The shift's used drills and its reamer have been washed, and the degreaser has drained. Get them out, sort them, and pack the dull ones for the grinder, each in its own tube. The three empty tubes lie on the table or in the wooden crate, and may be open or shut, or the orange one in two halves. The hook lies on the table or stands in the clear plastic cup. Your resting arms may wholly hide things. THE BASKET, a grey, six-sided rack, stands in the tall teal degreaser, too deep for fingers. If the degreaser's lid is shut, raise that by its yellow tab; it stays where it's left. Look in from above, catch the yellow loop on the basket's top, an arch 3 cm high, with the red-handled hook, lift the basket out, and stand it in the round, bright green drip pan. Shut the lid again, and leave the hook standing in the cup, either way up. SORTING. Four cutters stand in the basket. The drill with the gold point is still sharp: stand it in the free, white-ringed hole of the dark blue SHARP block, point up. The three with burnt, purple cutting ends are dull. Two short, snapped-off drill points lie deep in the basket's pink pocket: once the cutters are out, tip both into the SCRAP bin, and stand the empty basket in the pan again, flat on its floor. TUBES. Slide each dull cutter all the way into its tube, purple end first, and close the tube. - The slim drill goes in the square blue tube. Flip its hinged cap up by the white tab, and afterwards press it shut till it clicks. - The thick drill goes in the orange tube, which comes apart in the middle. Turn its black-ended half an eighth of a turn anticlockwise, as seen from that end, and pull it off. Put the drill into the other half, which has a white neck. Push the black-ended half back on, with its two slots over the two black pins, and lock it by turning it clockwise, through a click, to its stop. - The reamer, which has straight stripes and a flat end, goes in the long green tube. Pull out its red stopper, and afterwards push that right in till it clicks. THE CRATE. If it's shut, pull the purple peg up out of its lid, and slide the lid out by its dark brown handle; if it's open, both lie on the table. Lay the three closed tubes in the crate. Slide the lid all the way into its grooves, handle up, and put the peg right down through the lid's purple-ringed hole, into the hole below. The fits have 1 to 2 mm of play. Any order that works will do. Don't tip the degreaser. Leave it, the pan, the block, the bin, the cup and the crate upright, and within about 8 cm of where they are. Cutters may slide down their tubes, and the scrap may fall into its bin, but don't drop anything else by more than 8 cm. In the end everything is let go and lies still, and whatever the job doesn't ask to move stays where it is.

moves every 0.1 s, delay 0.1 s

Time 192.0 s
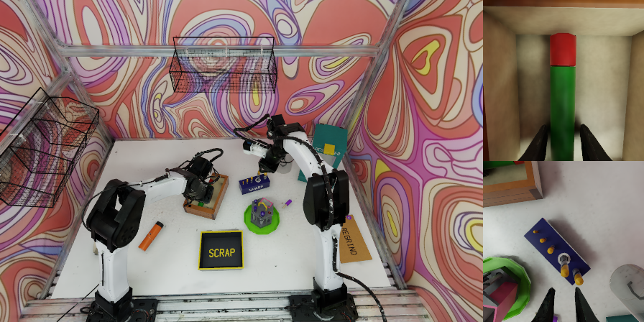C551 R522688394468594516543499590021 L465715379510594533596500471020

L499502499500500500481
L499502499500500500481
L499502499500500500481
L499502499
L499502499
L499502499
L499502499
L499502499
L499502499
L499502499
L499502499
L499502499
L499502499
L499502499
L499502499
L499502499
R499494488502495499517 L499487499
R497488476504491498516 L499472499
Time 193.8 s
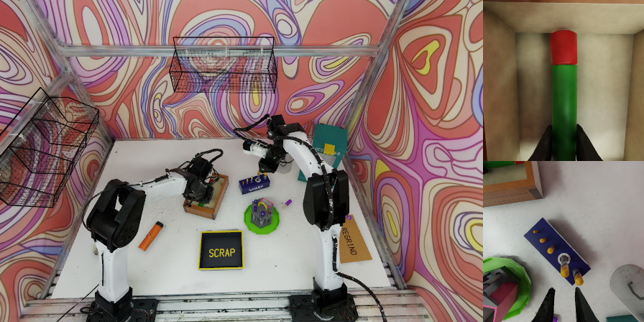C551 R522688394468594515543499590029 L465715379510594533596500471020

R497482465506487498509 L499457499
R497476473508489499500 L500456500
R494467474511487499500 L502452496504503497490
R494468472512485498500 L503452490505505495490
